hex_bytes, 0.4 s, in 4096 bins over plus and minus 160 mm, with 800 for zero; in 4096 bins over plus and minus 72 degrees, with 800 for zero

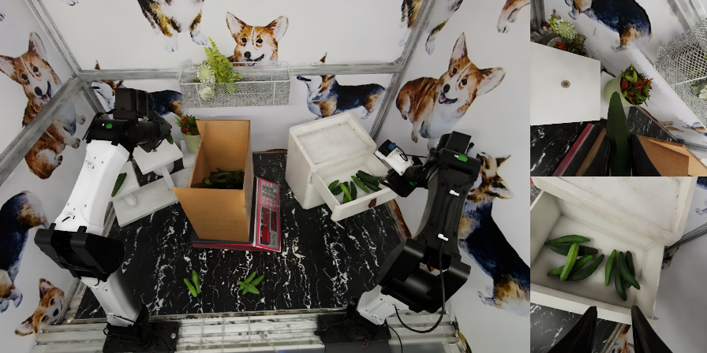R 364 564 477, -23 75 62, 75 -27 60, 37. L -320 489 601, -2 62 78, 69 -56 46, 21. Camera 854, 0 76 65, 100 1 0

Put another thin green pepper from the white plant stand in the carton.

92395E9CD84D7085E2A2449DB935F96A5788B0BCF0
